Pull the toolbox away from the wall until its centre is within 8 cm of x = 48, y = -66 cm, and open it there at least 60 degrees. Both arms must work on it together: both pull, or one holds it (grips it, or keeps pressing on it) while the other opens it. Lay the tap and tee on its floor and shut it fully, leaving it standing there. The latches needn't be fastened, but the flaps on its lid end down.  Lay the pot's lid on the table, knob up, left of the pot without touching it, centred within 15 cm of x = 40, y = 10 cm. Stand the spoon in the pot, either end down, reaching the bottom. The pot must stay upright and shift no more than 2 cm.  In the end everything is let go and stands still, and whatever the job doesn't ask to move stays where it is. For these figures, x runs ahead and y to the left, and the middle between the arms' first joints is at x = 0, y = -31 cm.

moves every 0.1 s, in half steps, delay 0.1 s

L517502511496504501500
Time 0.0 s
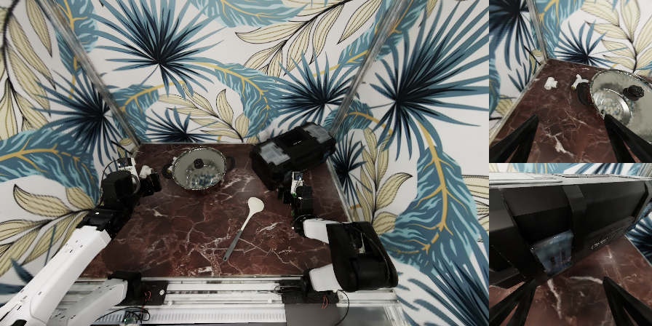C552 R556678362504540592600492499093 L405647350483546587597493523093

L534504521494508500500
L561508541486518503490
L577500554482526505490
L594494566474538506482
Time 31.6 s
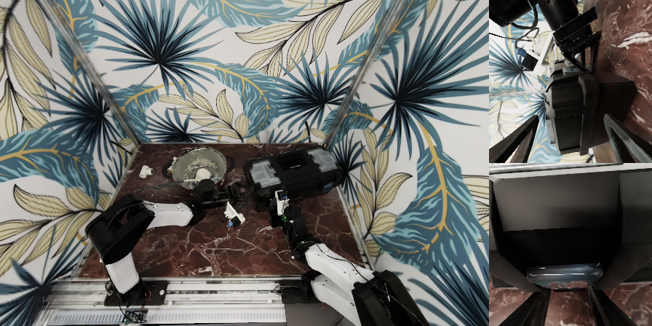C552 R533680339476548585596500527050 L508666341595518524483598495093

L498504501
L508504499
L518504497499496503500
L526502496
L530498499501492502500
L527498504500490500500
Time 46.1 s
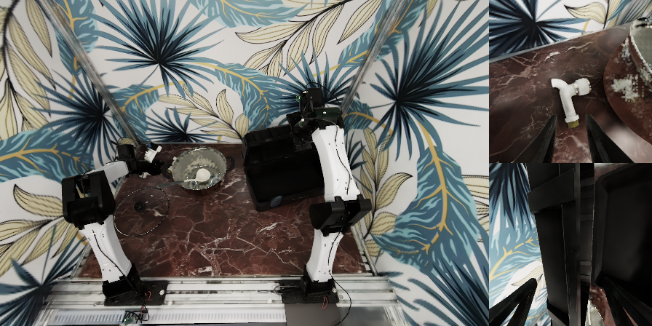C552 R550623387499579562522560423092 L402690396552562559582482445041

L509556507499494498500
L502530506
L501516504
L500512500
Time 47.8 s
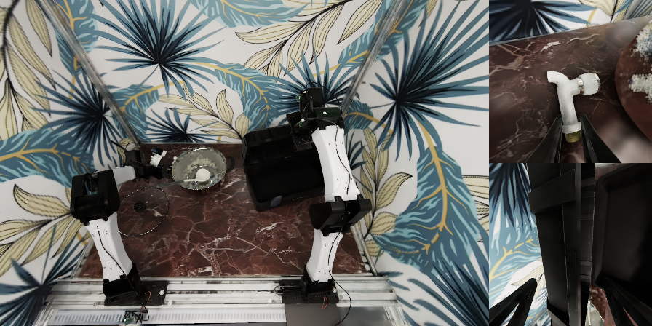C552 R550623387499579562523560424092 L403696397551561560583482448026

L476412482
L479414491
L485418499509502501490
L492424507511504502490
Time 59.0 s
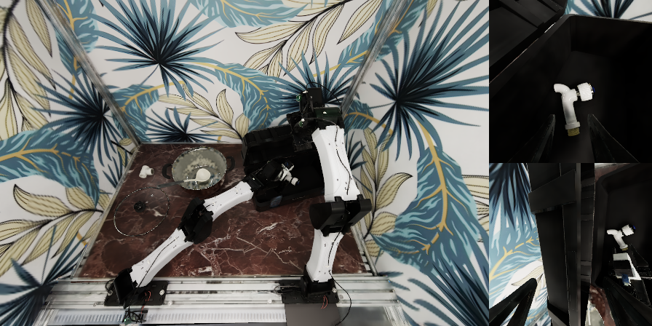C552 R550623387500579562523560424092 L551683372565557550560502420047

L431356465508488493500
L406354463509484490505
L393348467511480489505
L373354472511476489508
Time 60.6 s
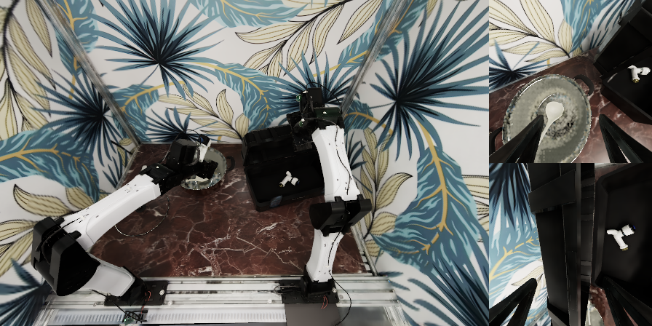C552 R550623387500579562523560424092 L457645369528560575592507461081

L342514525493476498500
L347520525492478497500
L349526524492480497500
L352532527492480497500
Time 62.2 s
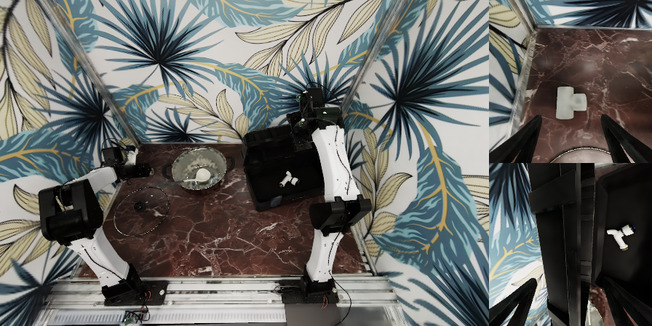C552 R550623387500579562523560424092 L373686387496576565600500506084

L495490521513502501500
L497488514509502501500
L497488510508502499500
L498492507
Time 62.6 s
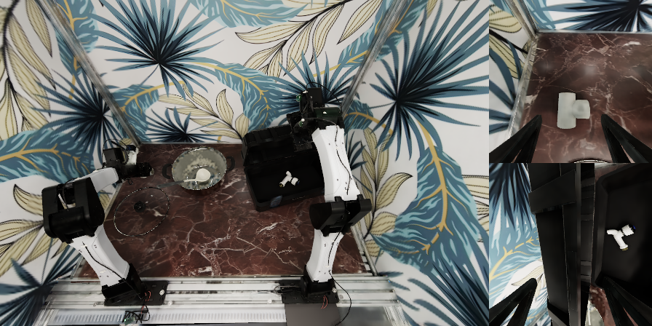C552 R550623387500579562523560424092 L372686389496573568600501506084

L498492507
L498494505
L496496501
hold
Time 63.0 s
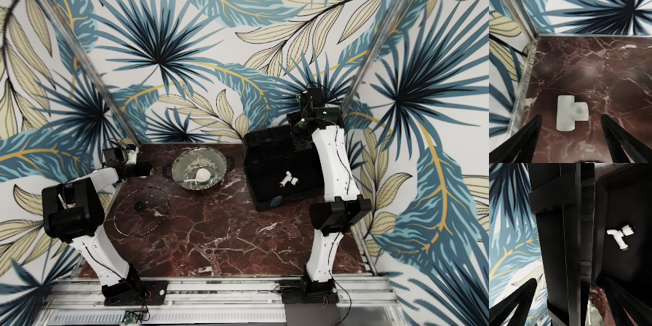C552 R550623387500579562523560424092 L372685390497572569600500505084

hold
hold
hold
hold
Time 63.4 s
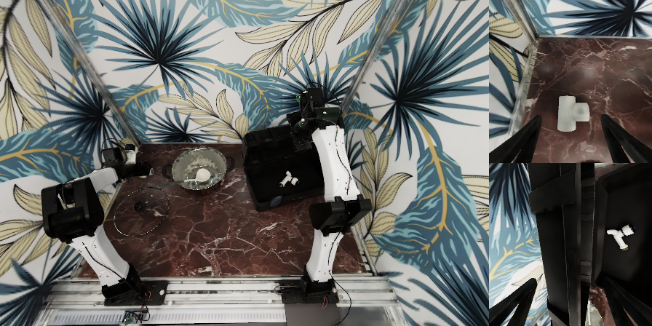C552 R550623387500579562523560424092 L372685390497572570600500505084

L500522506
L499544515498496501500
L502564521
L504574522
L503554518
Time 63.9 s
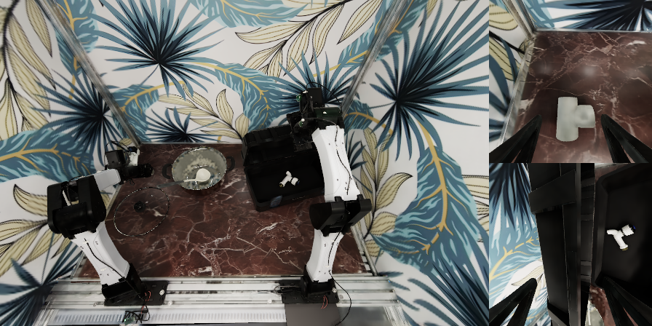C552 R550623387500579562523560424092 L371694391497573568600499506084

L505534518
L503512514
L504504509
L504504505
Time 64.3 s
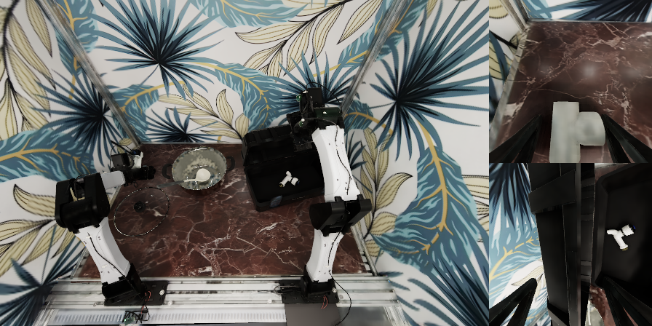C552 R550623387500579562523560424092 L371697393496572569600500506084

L504506500
L504508500
L504510499
L504510499497498499460
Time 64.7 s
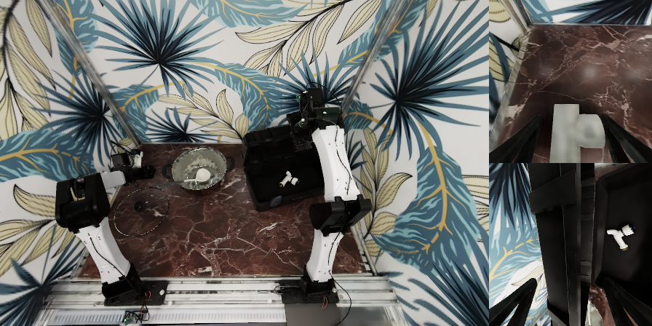C552 R550623387500579562523560424092 L372697394495571570600500506084

L503508497497498499460
L501506497499498498460
L501504497500500500460
L501504497500500500460
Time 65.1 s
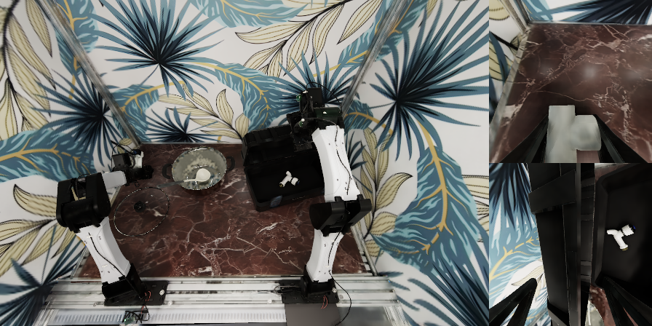C552 R550623387500579562523560424092 L372697394495571570600500507057

L501504497498500501460
L500496494
L499486492
L498468488
L495450482
L496430478
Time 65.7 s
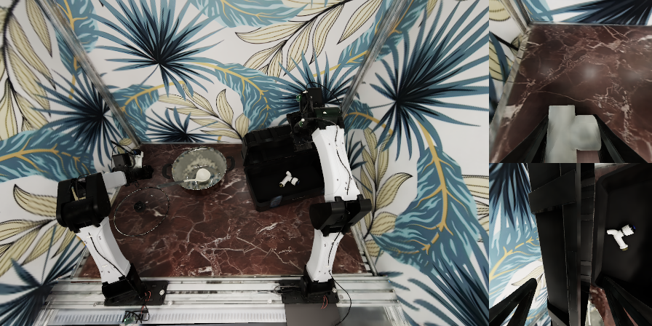C552 R550623387500579562523560424092 L372697393495572569600500507057

L496410478
L491412488
L490424497508502503490
L489440504510502503490
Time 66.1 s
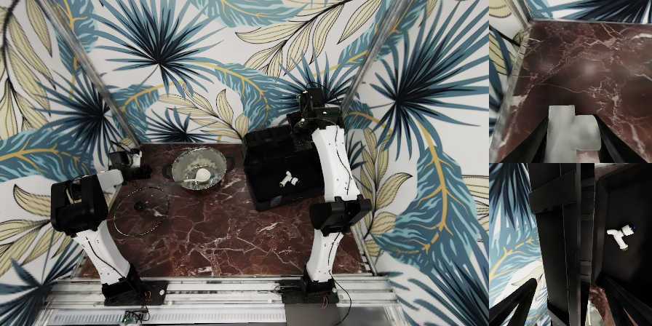C552 R550623387500579562523560424092 L373693390496575567600499508057

L491448505508502503490
L491446510510502503490
L491446510510502503490
L492446512512502504490
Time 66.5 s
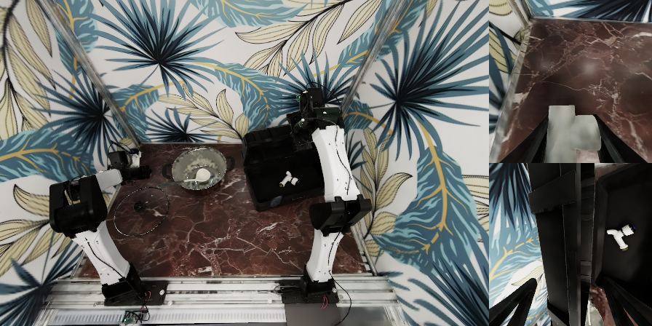C552 R550623387500579562523560424092 L372692389496576565600499508057

L494452513512504504490
L498470511507504502490
L501490508
L501506502
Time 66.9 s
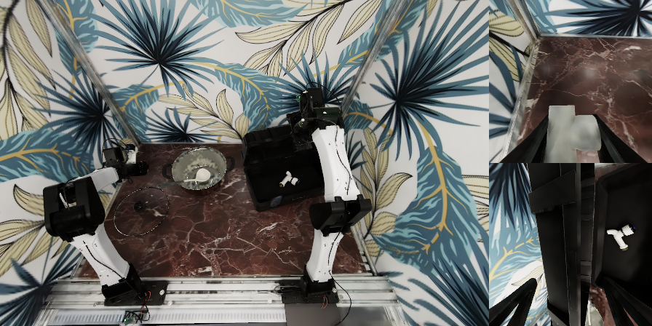C552 R550623387500579562523560424092 L371684392495571570600500506057

L502514495
L502516495
L500514496
L500514496
L500514496
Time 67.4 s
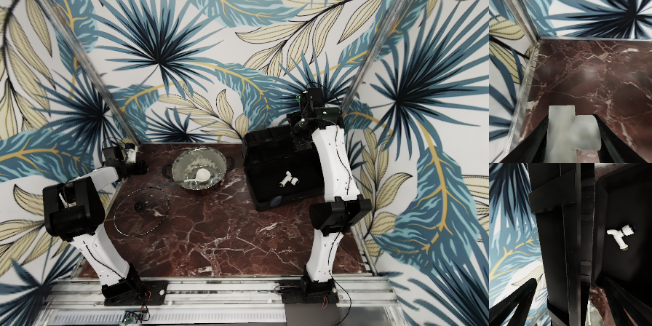C552 R550623387500579562523560424092 L371684391496571570600500506057

L501512497
L501512497
L501512497
L510490498498500501490
L518468497501502502490
L547434495501508504490
L569398495507510506490
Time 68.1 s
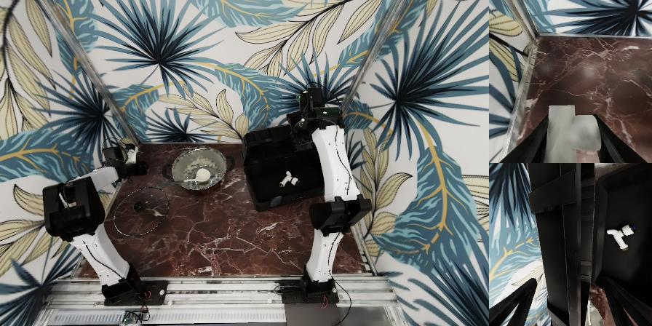C552 R550623387500579562523560424092 L372685390497574568600499506057

L606366487513516510490
L626352481515518511490
L636370464513520512490
L639400448508520510490
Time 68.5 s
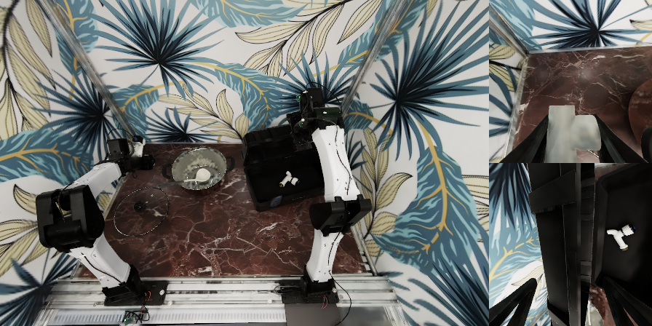C552 R550623387500579562523560424092 L392664389502568574600504493057

L638432436502520510490
L639444431502518510490
L640448431504518509490
L640450429504520509490
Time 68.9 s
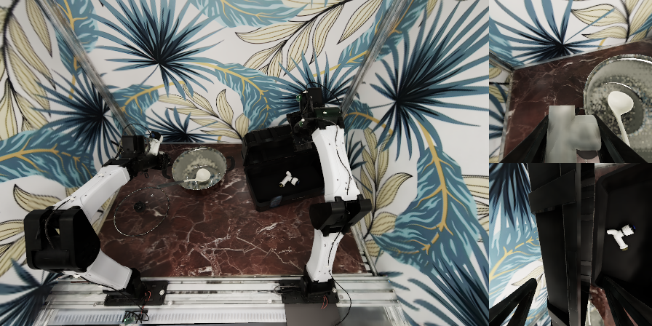C552 R550623387500579562523560424093 L417655380511567573597509477057

L639456431505520507490
L637464432505518507490
L637476432502518506490
L639482433502518506490
